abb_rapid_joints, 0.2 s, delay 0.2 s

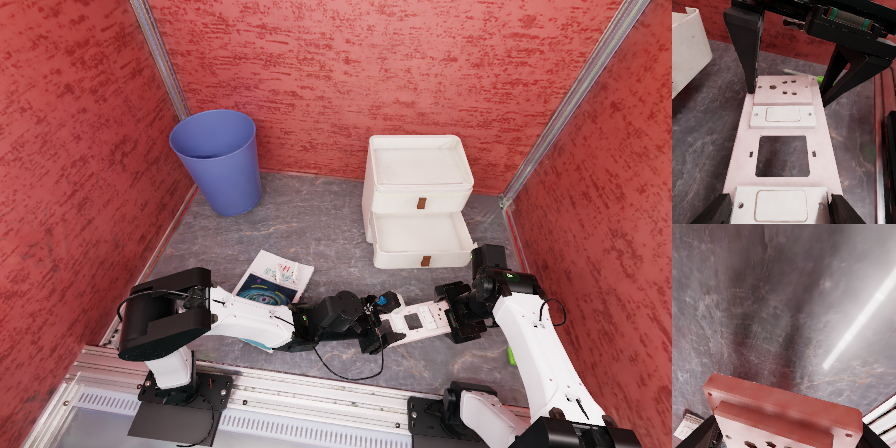R joints -2 63 48 -66 -13 69, 191 -274 127, 17 21 -96, -92 -31 -23, 70. L joints -70 102 48 32 2 -3, 160 -158 136, 28 -88 -38, -95 -32 5, 56. Camera -114 -32 821, 62 4 -78, 10 -99 2
T_ROB_R: MoveAbsJ [-1.9,62.5,48.1,-65.9,-12.9,69.2], vmax, fine, tool0;
T_ROB_R: g_MoveTo 70.2;
T_ROB_L: MoveAbsJ [-69.8,101.6,47.6,31.7,2.4,-2.9], vmax, fine, tool0;
T_ROB_L: g_MoveTo 56.2;

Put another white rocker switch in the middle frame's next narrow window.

T_ROB_R: g_MoveTo 53.7;
T_ROB_L: MoveAbsJ [-69.8,101.6,47.6,31.6,2.4,-3.0], vmax, fine, tool0;
T_ROB_L: g_MoveTo 69.1;
